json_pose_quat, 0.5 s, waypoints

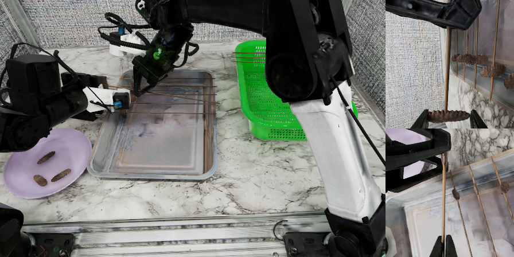R 328 101 129, -13 58 -80, 90 -28 -35, 2. L 346 194 128, 89 -26 -38, -38 4 -92, 41. Camera -124 -39 500, 66 2 -75, 0 -100 -2
{"right": {"position": [0.328, 0.101, 0.129], "rotation": [0.295, -0.791, -0.525, -0.113], "gripper": 0.002}, "left": {"position": [0.346, 0.194, 0.128], "rotation": [0.318, -0.519, 0.647, -0.459], "gripper": 0.041}}

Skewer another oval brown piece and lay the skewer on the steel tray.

{"right": {"position": [0.329, 0.103, 0.130], "rotation": [0.296, -0.790, -0.524, -0.117], "gripper": 0.000}, "left": {"position": [0.345, 0.179, 0.129], "rotation": [0.317, -0.519, 0.645, -0.462]}}
